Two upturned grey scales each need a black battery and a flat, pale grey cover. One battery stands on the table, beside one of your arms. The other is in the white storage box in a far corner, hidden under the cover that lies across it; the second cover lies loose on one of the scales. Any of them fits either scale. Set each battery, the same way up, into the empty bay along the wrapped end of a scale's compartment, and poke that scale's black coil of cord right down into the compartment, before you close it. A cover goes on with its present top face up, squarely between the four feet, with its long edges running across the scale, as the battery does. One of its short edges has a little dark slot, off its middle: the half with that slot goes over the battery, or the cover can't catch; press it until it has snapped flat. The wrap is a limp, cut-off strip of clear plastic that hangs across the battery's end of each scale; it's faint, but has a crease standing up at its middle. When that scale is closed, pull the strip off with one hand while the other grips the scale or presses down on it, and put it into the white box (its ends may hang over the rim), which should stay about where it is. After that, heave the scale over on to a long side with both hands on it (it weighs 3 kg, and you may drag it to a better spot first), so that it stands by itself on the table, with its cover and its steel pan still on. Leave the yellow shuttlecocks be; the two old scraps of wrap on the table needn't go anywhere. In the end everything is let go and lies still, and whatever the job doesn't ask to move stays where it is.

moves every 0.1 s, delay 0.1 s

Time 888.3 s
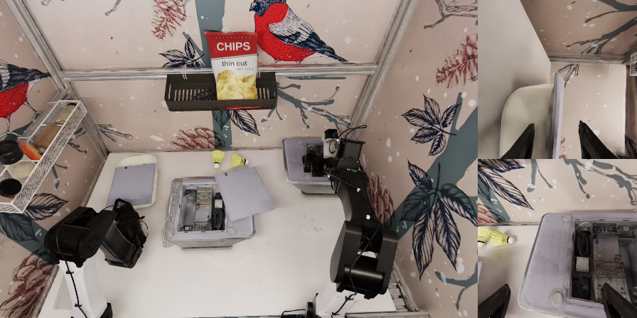C548 R569670403482554582598514513090 L389705380443514581491401511043

hold
hold
hold
hold
hold
R500500500500500500460 L500500500500500500460
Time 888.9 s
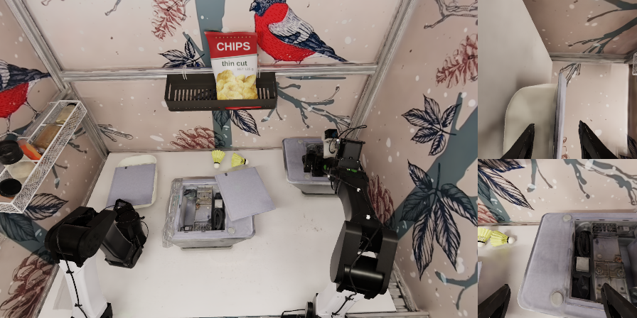C548 R569670403482554582598514513090 L389706380444515581491401512042

R500500500500500500460 L500500500500500500460
R500500500500500500475 L500500500500500500480
R499500500500500500494 L500502500498500500495
L500503499498500500495
L500503499498500500495
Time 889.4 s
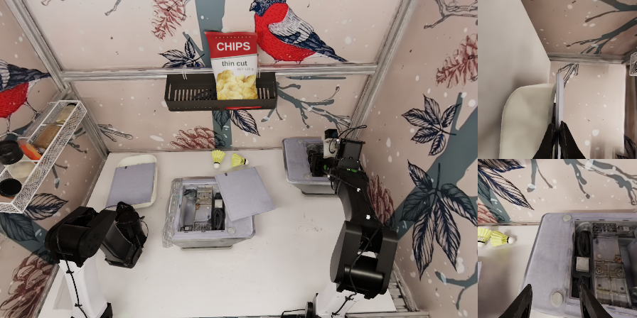C548 R569670403482554582598514513045 L389705380444514581490401510005

L500503499
L500503499
L500503499
L500503499
R492499502501498505500 L500492499
R483498503503497509500 L500481498
R475498504504495513500 L500472498
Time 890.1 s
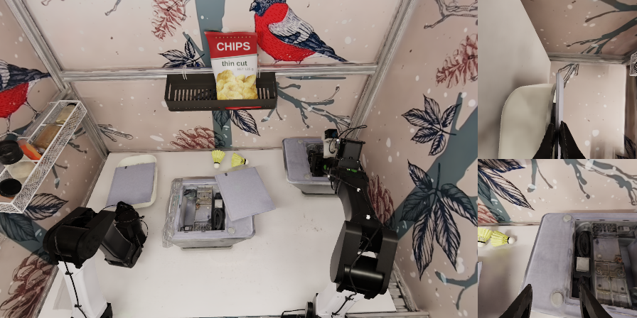C548 R569669404480552583598516513045 L389703380444515581490401511005

R469500504503494516500 L500469497
R467502502502493517500 L500470499499502500497
R467501501502493517500 L501464502501503499497
R468502500501493517500 L505455508504510497497
R469502499501493516500 L508445513507515496497
